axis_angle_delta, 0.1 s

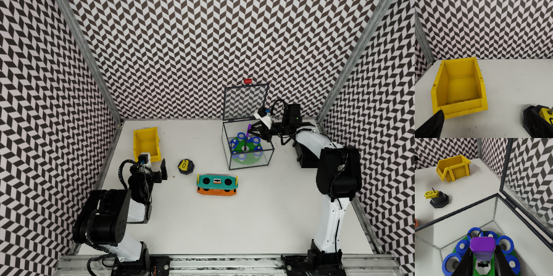R 510 -130 177, 34 85 -40, 93 -37 0, 21. L 373 303 129, 99 -1 -16, -1 -100 1, 94. Camera -117 62 886, 63 1 -77, 0 -100 -1

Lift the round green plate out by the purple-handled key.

right position: -0.6 -0.1 -0.1; rotation: -0.71 0.48 0.51 0.6; gripper: 0.5
left position: 0.0 0.0 0.0
